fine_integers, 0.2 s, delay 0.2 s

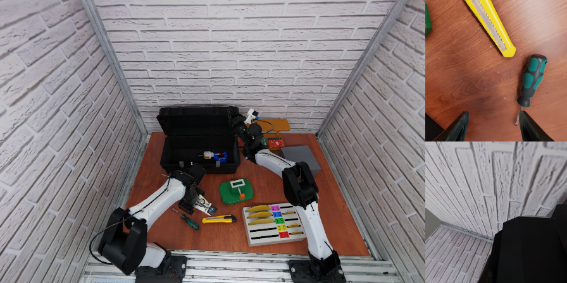R 610 28 311, 81 50 30, 33 3 -94, 7. L 224 188 92, 6 -6 -100, -88 47 -8, 56. Camera -91 82 894, 65 3 -76, 3 -100 -2
60977,2805,31066,-12085,5620,-10005,672,22362,18793,9170,-16042,26765,-1274,5632

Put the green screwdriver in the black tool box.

60984,2897,30868,-12199,5623,-9929,620,18377,19948,7708,-15354,27339,-161,5652
